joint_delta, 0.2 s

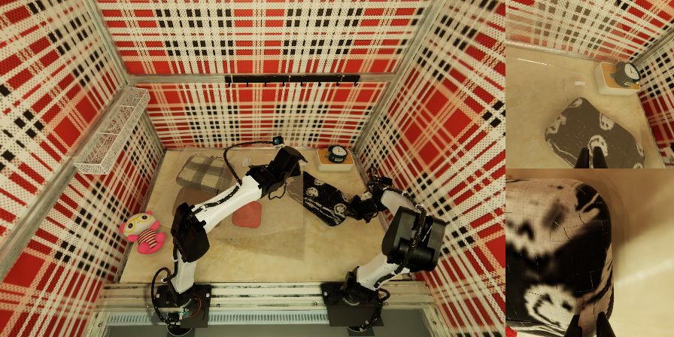R joints -24 95 60 -50 -22 18, 300 -368 68, 23 31 -92, -62 -68 -39, 9. L joints -52 112 109 -28 -21 -45, 402 -97 292, 77 -40 -49, -16 -87 46, 4. Camera -119 54 892, 63 -1 -77, -1 -100 0

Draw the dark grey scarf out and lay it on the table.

R447393412540509603491 L487526500506474515496
